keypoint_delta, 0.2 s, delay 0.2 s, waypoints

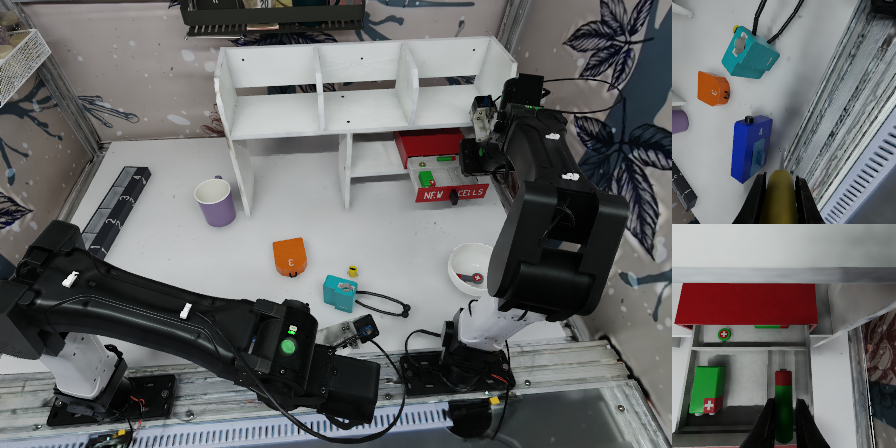R 276 515 604, -5 79 61, 100 -1 10, 13. L -54 574 236, 2 85 53, 42 48 -77, 19. Camera 712, 0 76 65, 100 1 0

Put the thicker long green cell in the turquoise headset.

R476474460488498498461498503 L501499501492492514507510485
